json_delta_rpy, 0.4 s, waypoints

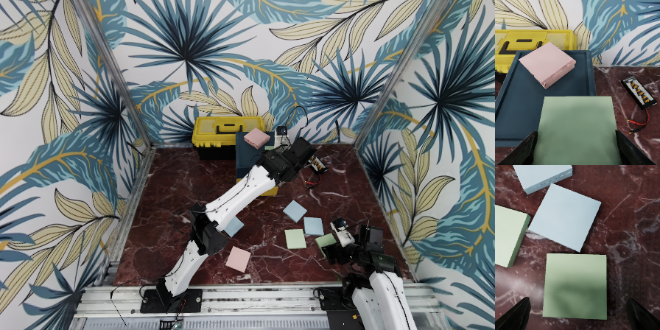R 168 -291 46, 51 19 -84, 33 -94 -1, 94. L 413 -60 291, 82 2 -57, 3 -100 0, 74. Camera -101 67 882, 62 -3 -78, -2 -100 2

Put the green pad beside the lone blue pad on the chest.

{"right": {"position": {"x": 5.9, "y": 4.2, "z": -35.2}, "rotation": {"roll": -1.0, "pitch": 0.7, "yaw": -1.5}}, "left": {"position": {"x": 33.6, "y": -0.3, "z": -35.8}, "rotation": {"roll": 1.1, "pitch": 1.1, "yaw": 0.8}, "grip": 0.68}}
